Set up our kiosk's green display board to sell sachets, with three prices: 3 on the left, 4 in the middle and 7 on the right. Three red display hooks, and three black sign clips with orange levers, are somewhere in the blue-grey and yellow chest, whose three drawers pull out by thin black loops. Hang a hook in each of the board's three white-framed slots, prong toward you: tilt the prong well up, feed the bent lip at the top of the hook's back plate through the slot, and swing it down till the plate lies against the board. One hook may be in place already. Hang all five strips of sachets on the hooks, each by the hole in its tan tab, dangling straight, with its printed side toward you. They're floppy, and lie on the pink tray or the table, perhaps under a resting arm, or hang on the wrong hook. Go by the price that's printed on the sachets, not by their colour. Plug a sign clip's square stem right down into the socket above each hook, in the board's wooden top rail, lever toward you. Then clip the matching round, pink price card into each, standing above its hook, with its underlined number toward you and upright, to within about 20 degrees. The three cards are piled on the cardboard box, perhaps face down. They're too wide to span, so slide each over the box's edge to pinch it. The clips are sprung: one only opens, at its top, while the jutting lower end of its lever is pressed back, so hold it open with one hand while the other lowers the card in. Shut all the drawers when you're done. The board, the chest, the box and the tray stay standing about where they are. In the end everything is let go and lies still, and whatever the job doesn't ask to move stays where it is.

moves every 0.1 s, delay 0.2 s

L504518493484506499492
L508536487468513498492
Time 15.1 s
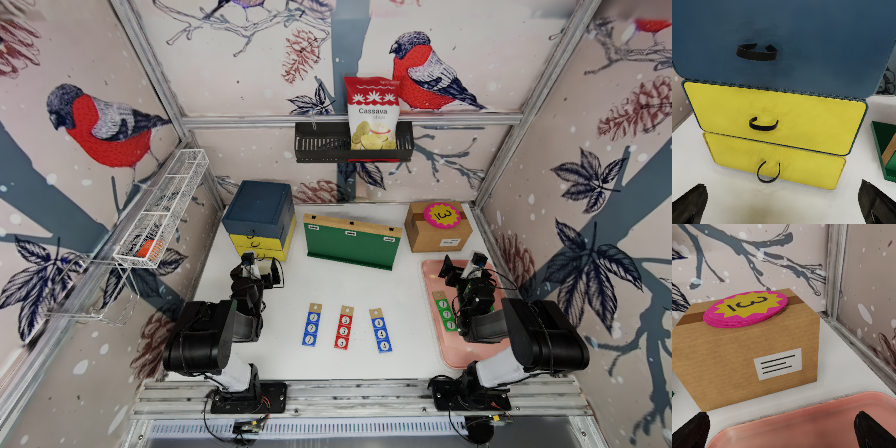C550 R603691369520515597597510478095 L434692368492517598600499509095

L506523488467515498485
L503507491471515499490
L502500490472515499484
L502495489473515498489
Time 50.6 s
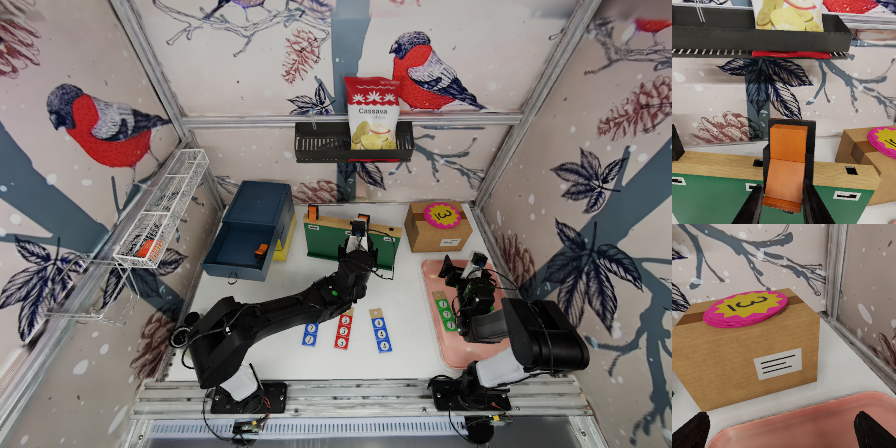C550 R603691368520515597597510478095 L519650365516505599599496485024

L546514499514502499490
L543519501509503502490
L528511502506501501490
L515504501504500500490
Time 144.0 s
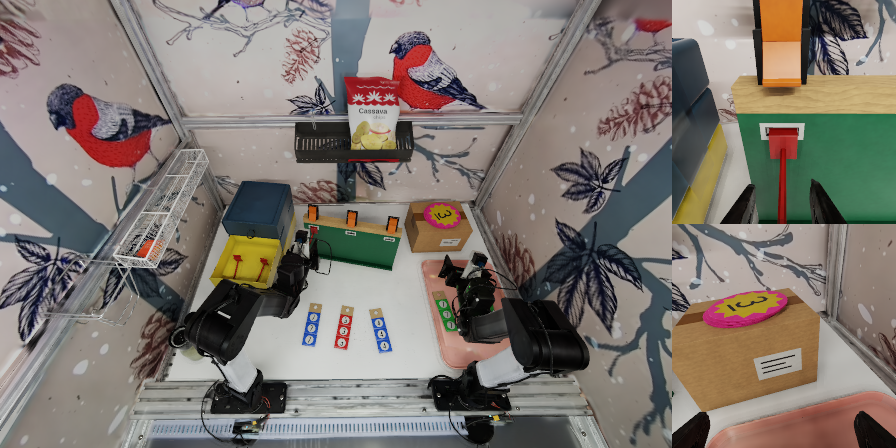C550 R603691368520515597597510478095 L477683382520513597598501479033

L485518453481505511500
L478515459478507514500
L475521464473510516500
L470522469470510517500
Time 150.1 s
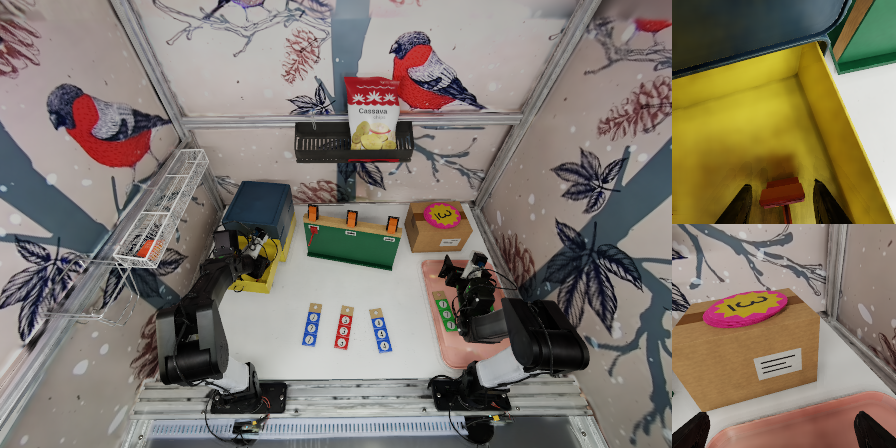C550 R603691368520515597597510478095 L437696369527577558591500458038

hold
hold
L500500500500500500478
L500500500500500500478
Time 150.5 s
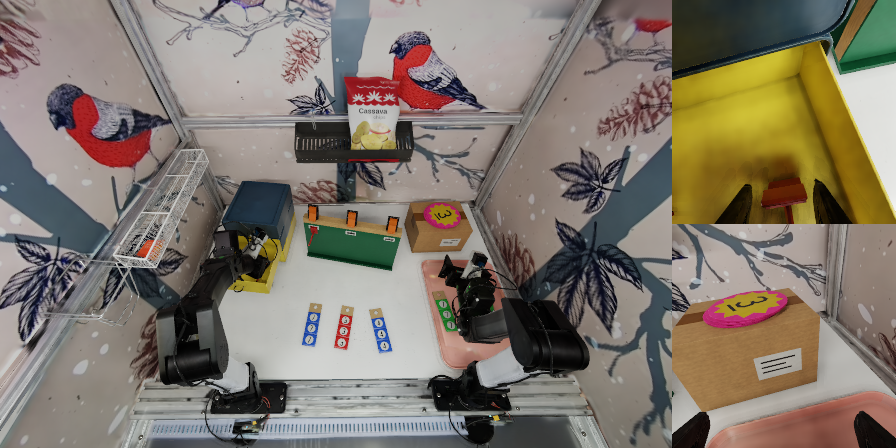C550 R603691368520515597597510478095 L436696369526577558591500458038

L500500500500500500488
L500500500499500500492
L500500500499500500492
L500500500500500500492
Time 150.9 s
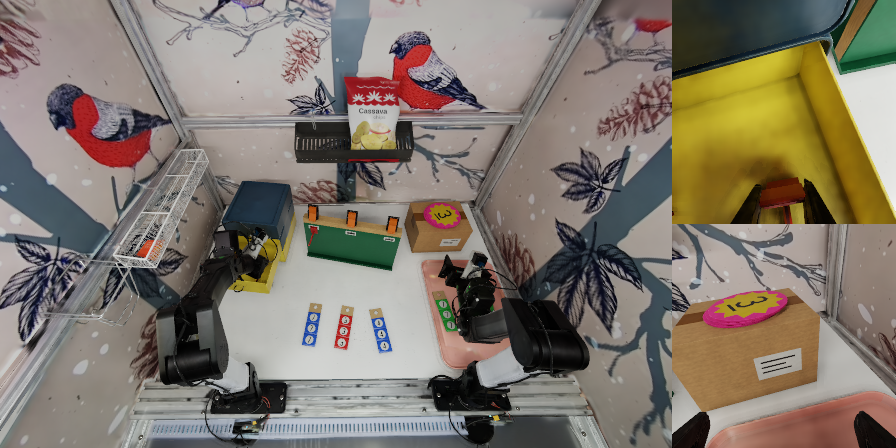C550 R603691368520515597597510478095 L436696369526577558591501458025

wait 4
L500492485494500498490
L501484470488501497490
L500469463487501497490
L498454463490501498490
L498447461490501500490
L500449456486502502490
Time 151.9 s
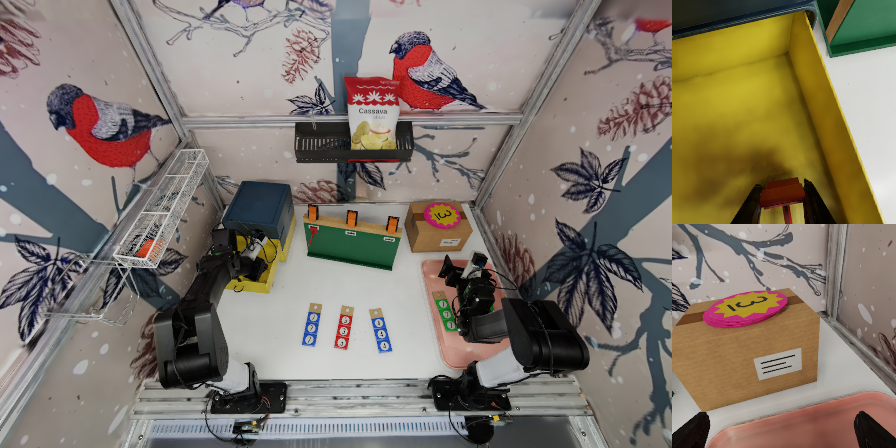C550 R603691368520515597597510478095 L436693363527582550591495459025

L513465438472506507490
L524480419458508511490
L536485423456513514490
L540487432457515516490
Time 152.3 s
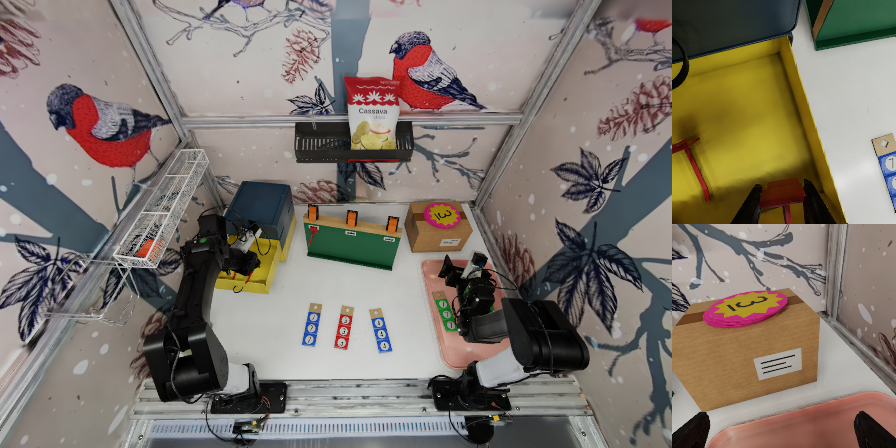C550 R603691368520515597597510478095 L437677355525589539590494458025

L534507451464516518490
L528523467472517520490
L522547472475517522490
L519561477476518523490
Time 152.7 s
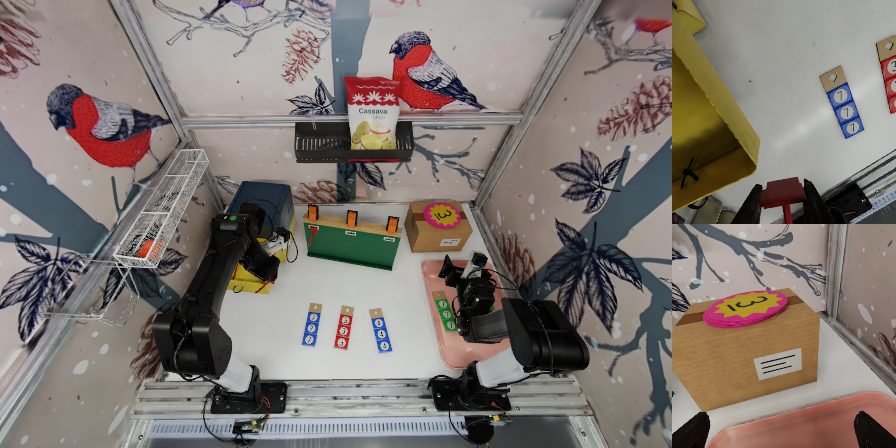C550 R603691368520515597597510478095 L453675342514599502581490442025

L519570475476518522490
L520571477477517520490
L515563483485512514490
L510555489491507508490
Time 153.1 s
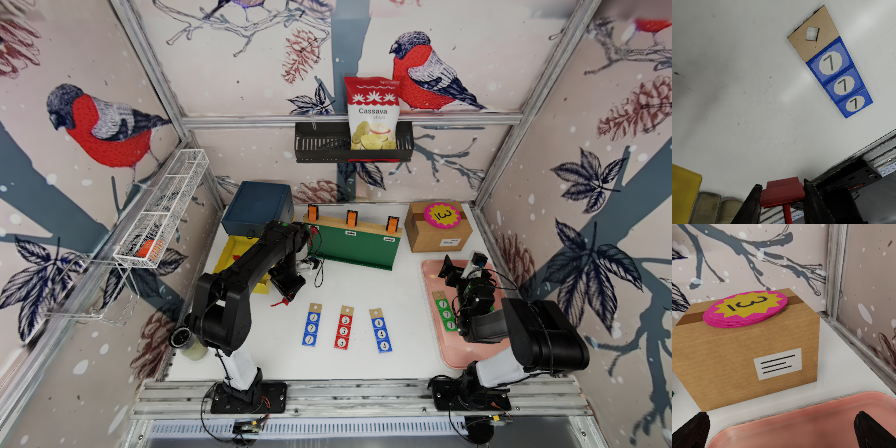C550 R603691368520515597597510478095 L463696335490596474567488427025

L501539493495502504490
L497529496497500502490
L494519491496499503490
L491514486493499504490
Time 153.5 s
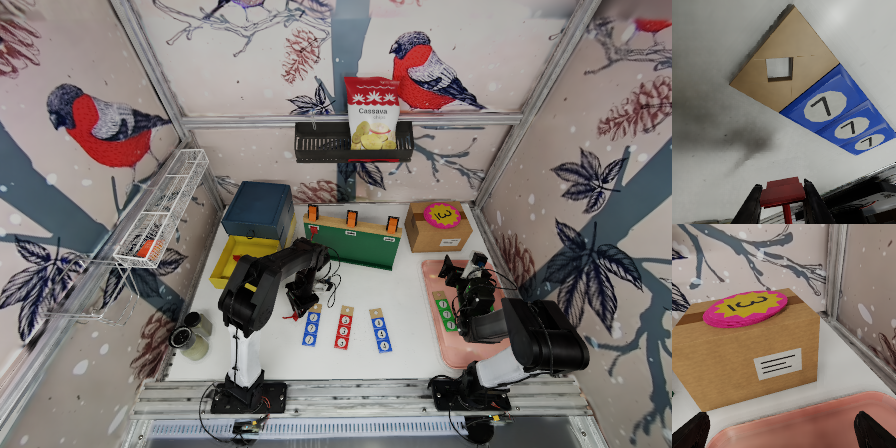C550 R603691368520515597597510478095 L468714331479592466561484422025

L491507486493499504490
L492502489494499504490
L493499490495499503490
L493499490495499503490
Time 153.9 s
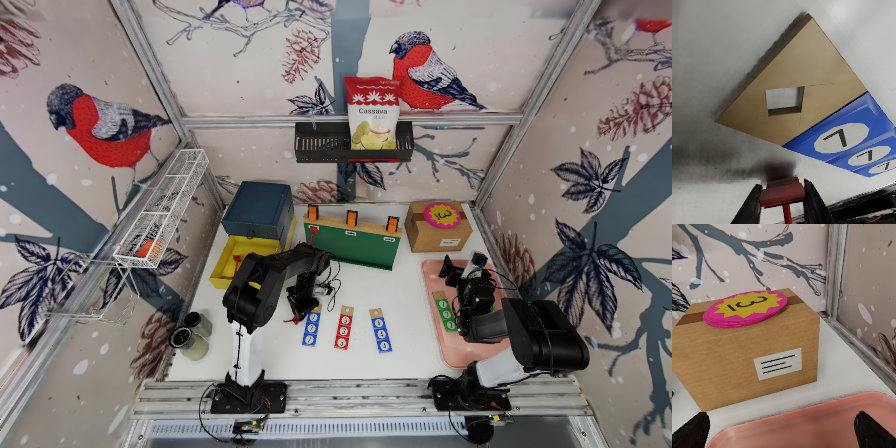C550 R603691368520515597597510478095 L467719330479591464561484422025

L493499490495499503490
L493499490495499503490
L494499491496499503490
L494499492496499503490
L496499494497499502490
L497499496
L499499498
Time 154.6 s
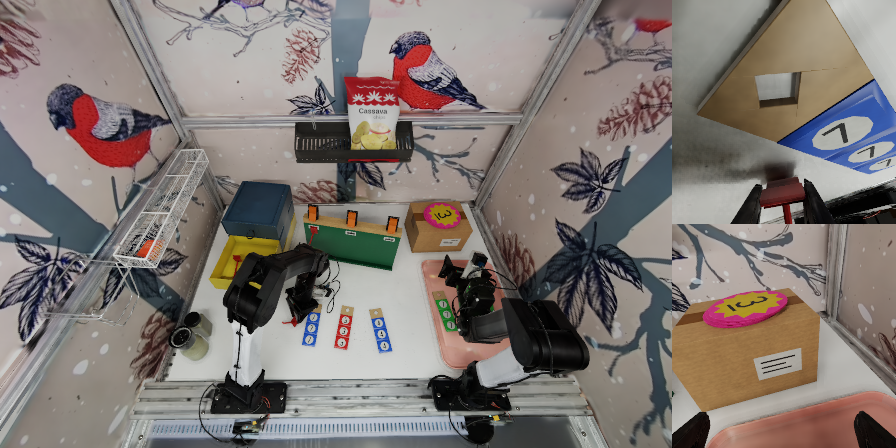C550 R603691368520515597597510478095 L466719328477589462561483423025

hold
hold
hold
hold
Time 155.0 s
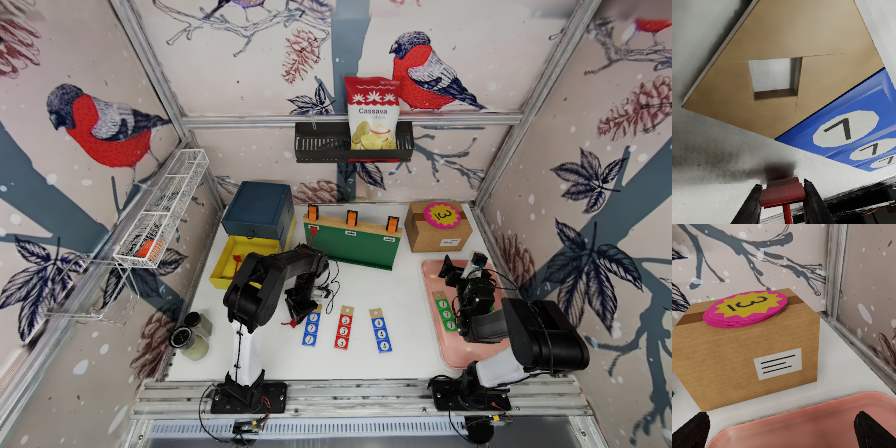C550 R603691368520515597597510478095 L465719328476589460562482423025

hold
hold
L500499501500500500516
L500499501500500500516
L500499501500500500512
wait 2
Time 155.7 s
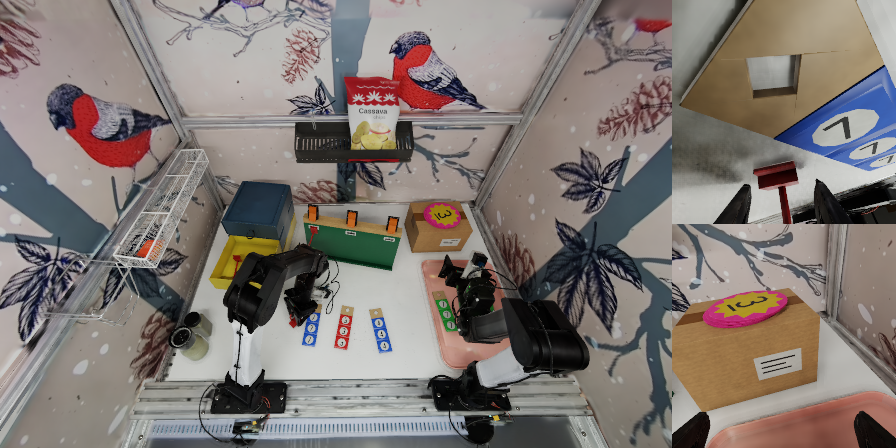C550 R603691368520515597597510478095 L465719327476588460562482424039

L501499502
L501499502
L501499502
L501483499498500500500
L500467497496500501500
L504456505506499494490
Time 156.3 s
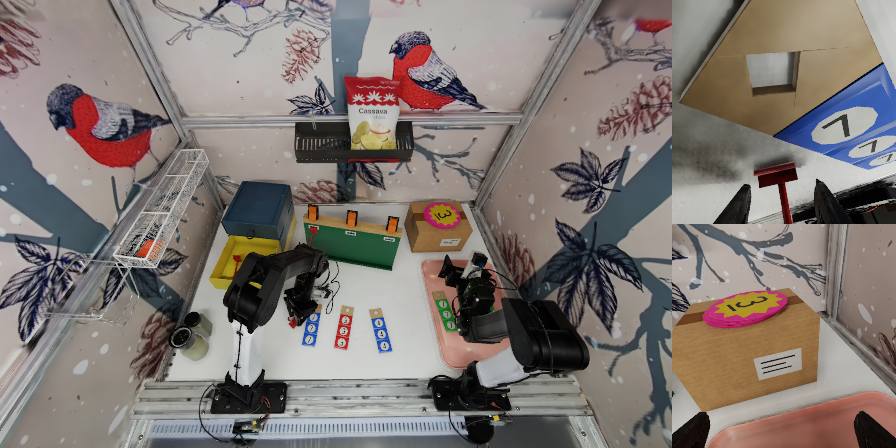C550 R603691368520515597597510478095 L465718327476588460562482424039

L507451512517498486490
L508452514531497477491
L509456516541497471500
L505474509541498471500
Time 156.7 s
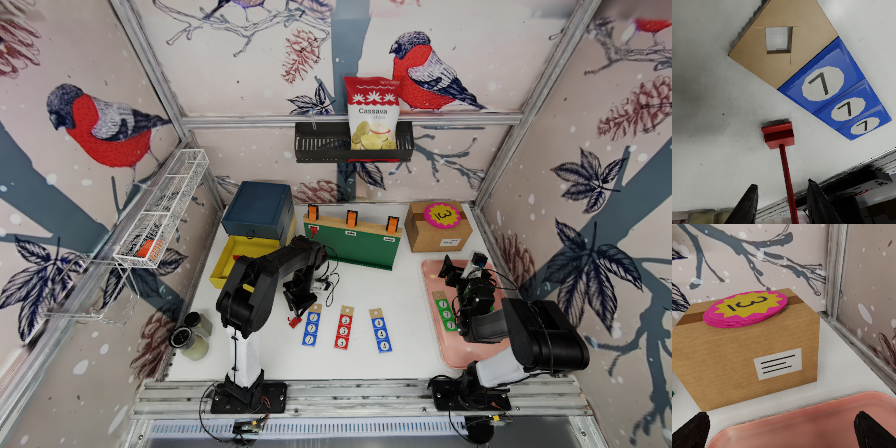C550 R603691368520515597597510478095 L466708330482592467563485424029

L504488510540499472500
L498506500528499480500
L493517489518499487500
L498513496511500492500
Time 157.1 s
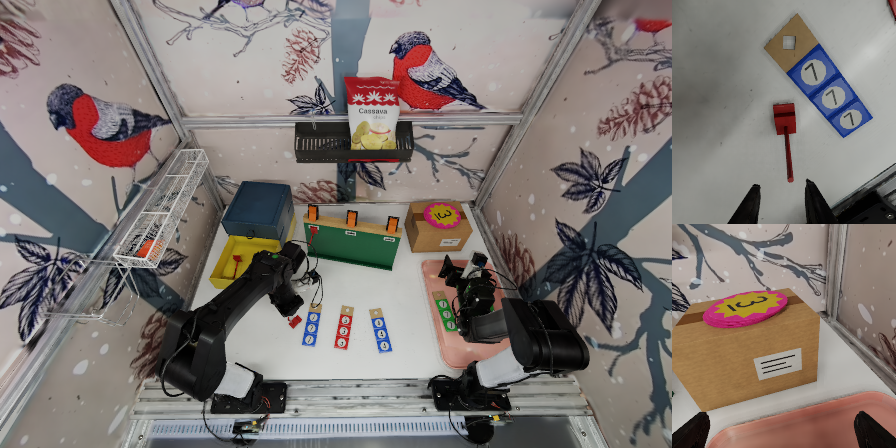C550 R603691368520515597597510478095 L463699327506600501565497424027

L504506504509502494500
L509498513509503495500
L509497513508503495500
L508497510507503495500
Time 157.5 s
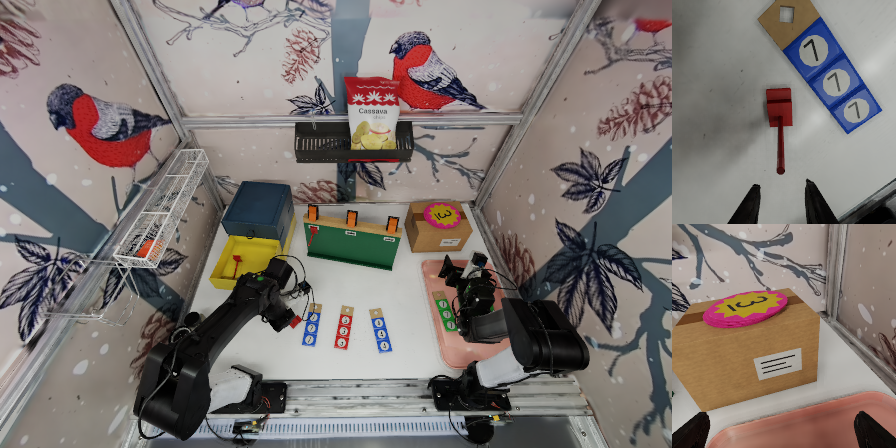C550 R603691368520515597597510478095 L460703322511599508567498426027

L508497509506503496500
L506498508506502496500
L504498506504502497500
L503499503503501498500
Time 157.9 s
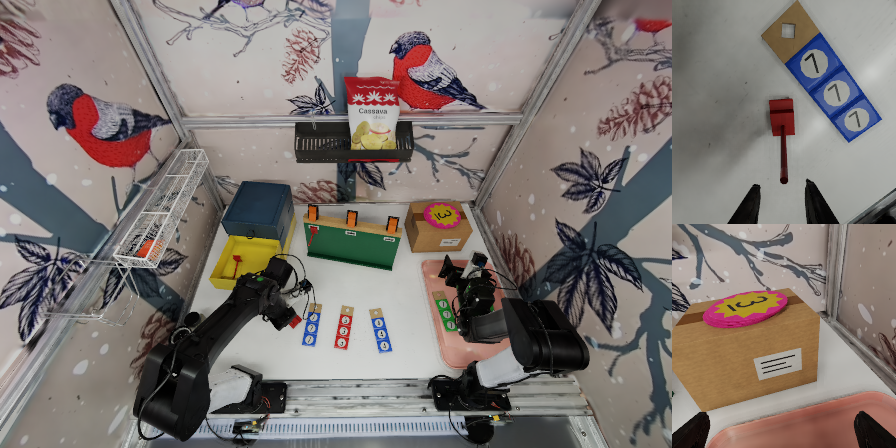C550 R603691368520515597597510478095 L460703323513599510566499425027

L501499502
hold
hold
hold
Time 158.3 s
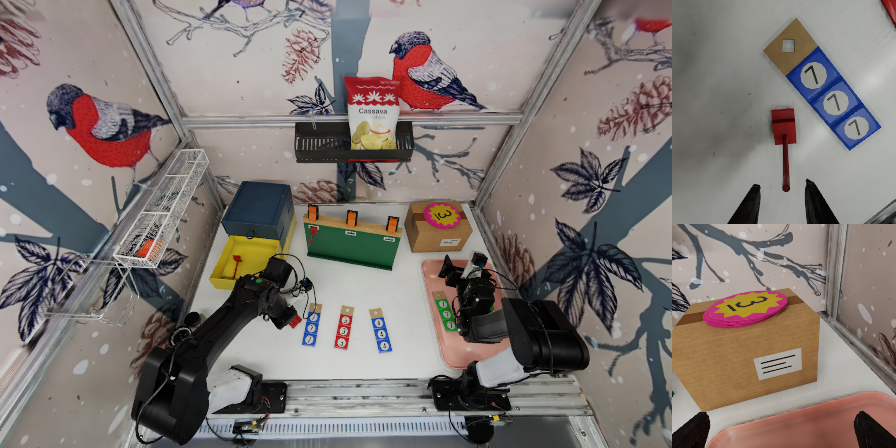C550 R603691368520515597597510478095 L462703325515598513565500424027

hold
L502507505502493499500
L505512509504488498500
L505512511505487498500
L504510508503490499500
L502509506502495501500
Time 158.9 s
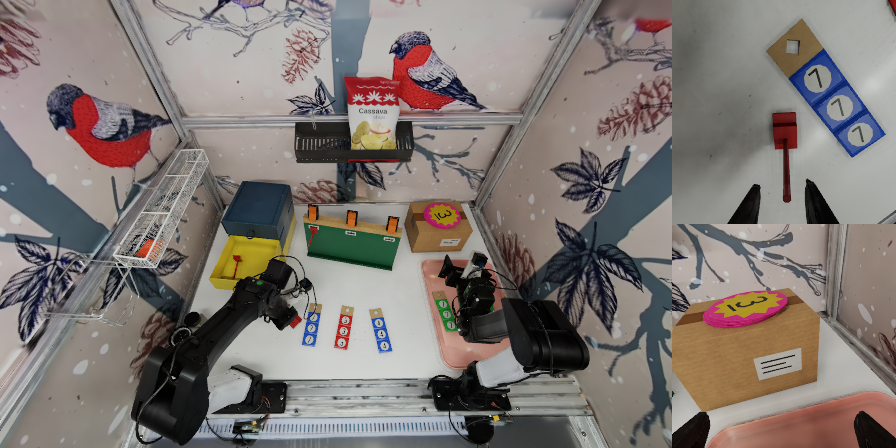C550 R603691368520515597597510478095 L462705325516598515569500428027

L500510501500497502500
L498511498498499503500
L498512497497499503500
L498512497497500503500
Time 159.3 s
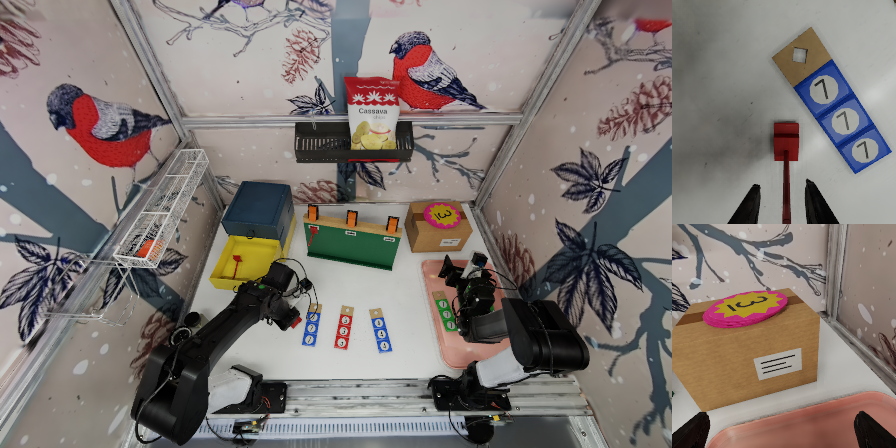C550 R603691368520515597597510478095 L463707326516597517572500431027

L498512496497500503500
L498510497498501503500
L499507499
L499505500
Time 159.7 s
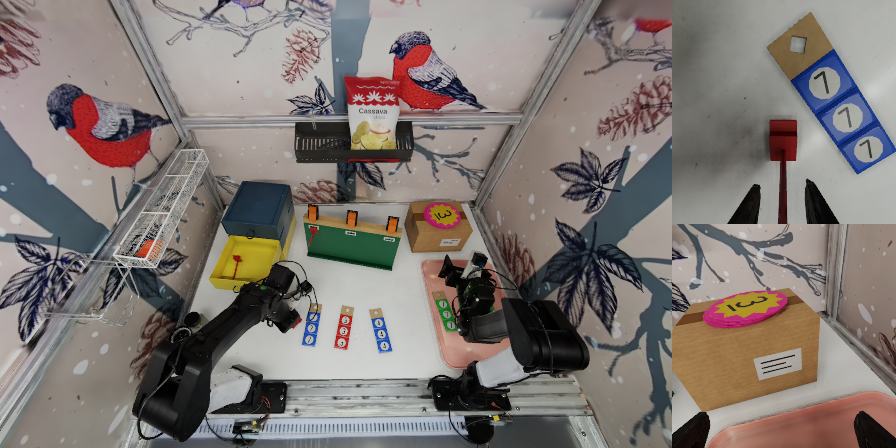C550 R603691368520515597597510478095 L462710325515598515572499431027

L499504500
L499504500
L499504500
L499504500
L499502500
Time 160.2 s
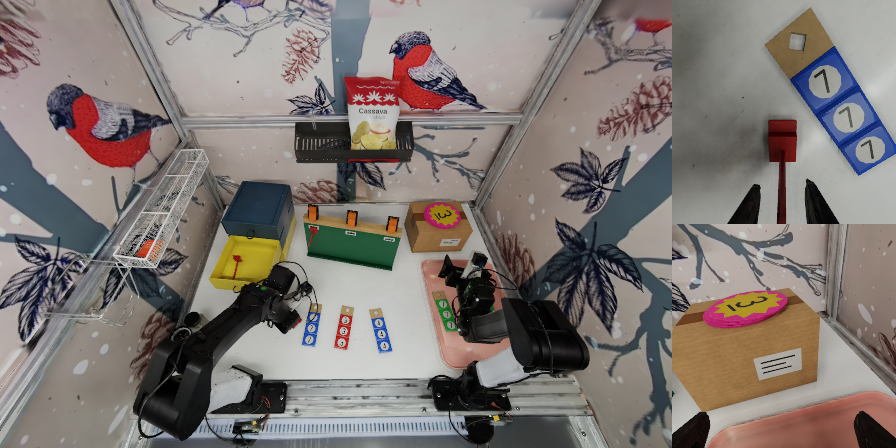C550 R603691368520515597597510478095 L462711324515598514572499430027

hold
hold
L500500500499499500473
L500500499499499500473
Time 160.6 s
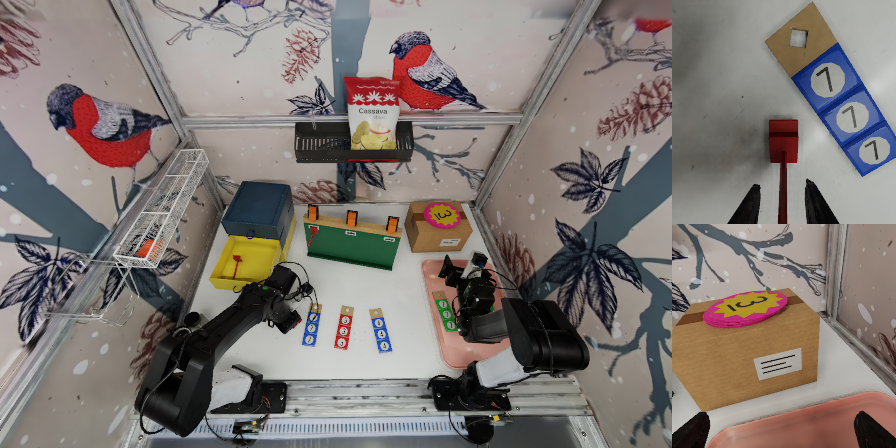C550 R603691368520515597597510478095 L462711324513598514571500430027

L500500500500499500490
hold
hold
hold
